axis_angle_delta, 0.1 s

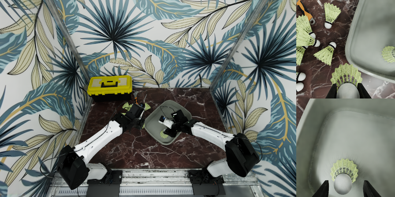R 274 -81 81, 25 46 -85, 87 -49 -1, 49. L 290 105 175, 47 -25 -85, -44 -90 2, 27. Camera -88 63 897, 62 -2 -79, -1 -100 2

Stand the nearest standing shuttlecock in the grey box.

right position: 0.1 -2.8 4.1; rotation: 0.50 -0.85 0.15 6.5; gripper: 5.0
left position: -1.2 -2.9 0.1; rotation: 0.84 -0.30 0.46 1.3; gripper: 1.6
